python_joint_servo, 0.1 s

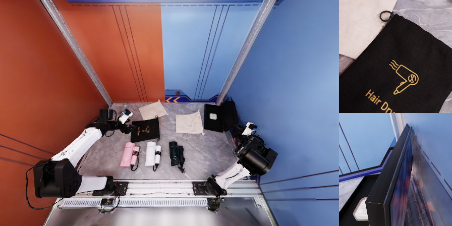R joints -52 111 41 64 -49 9, 369 -571 138, 100 -5 -5, -6 -97 -23, 37. L joints 0 82 61 -30 32 32, 368 214 175, 53 -54 -65, -70 -71 1, 84. Camera -54 -64 793, 65 0 -76, 0 -100 -1
right.servo_j([-0.908, 1.933, 0.721, 1.124, -0.857, 0.162])
right.gripper.move(0.037)
left.servo_j([-0.005, 1.430, 1.066, -0.520, 0.562, 0.564])
left.gripper.move(0.084)

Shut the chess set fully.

right.servo_j([-0.903, 1.937, 0.720, 1.112, -0.841, 0.161])
right.gripper.move(0.036)
left.gripper.move(0.085)
